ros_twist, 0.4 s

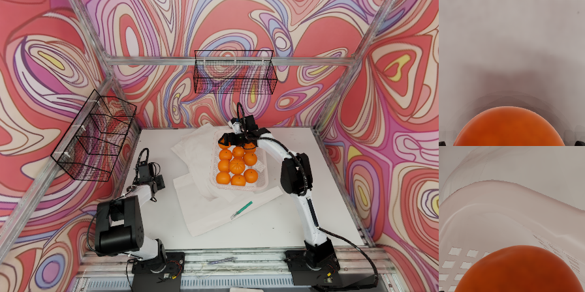R 544 21 105, 34 69 -64, 41 -72 -56, 89. L 333 406 38, 52 32 -79, 39 -91 -12, 82. Camera -119 65 881, 63 -1 -77, -1 -100 0

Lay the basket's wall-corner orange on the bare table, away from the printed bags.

right_twist: {linear: {x: 0.000, y: 0.000, z: -0.001}, angular: {x: 0.00, y: 0.00, z: 0.01}}
right_gripper: {position: 0.071}
left_twist: {linear: {x: 0.000, y: 0.000, z: 0.000}, angular: {x: 0.00, y: 0.00, z: 0.00}}
left_gripper: {position: 0.092}
